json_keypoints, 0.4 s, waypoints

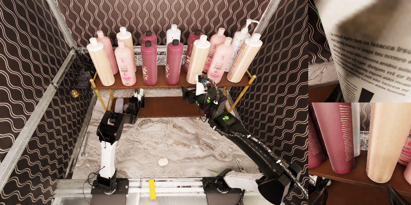R 384 -133 405, 96 26 -9, 26 -96 0, 92. L 576 161 116, 96 -17 -21, -17 -98 -1, 48. Camera -122 51 907, 63 1 -78, -1 -100 -2
{"right": {"points": [269.0, -164.2, 415.9, 369.6, -78.9, 405.1, 399.0, -186.8, 405.2]}, "left": {"points": [460.5, 181.0, 141.0, 570.1, 127.3, 115.3, 581.9, 194.4, 115.8]}}

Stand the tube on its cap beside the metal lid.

{"right": {"points": [269.0, -164.2, 415.9, 369.6, -78.7, 405.2, 399.0, -186.9, 405.4]}, "left": {"points": [481.1, 250.6, 142.4, 578.8, 177.9, 119.1, 602.0, 236.3, 118.8]}}
